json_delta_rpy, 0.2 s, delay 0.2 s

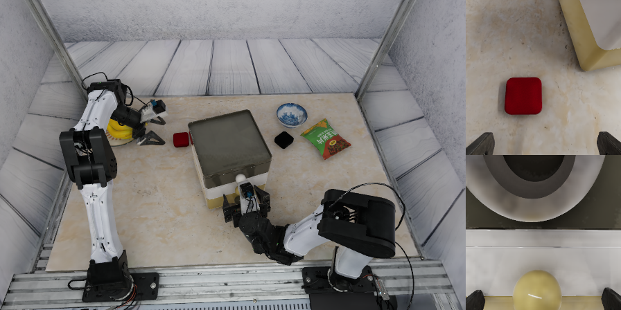R 239 -35 85, 93 26 -25, 28 -96 3, 96. L 473 228 107, 6 -70 -71, -100 -9 1, 84. Camera -155 15 867, 57 -3 -82, -4 -100 2

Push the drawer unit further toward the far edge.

{"right": {"position": {"x": 19.3, "y": 6.5, "z": -0.2}, "rotation": {"roll": 0.1, "pitch": -0.1, "yaw": -3.0}}}
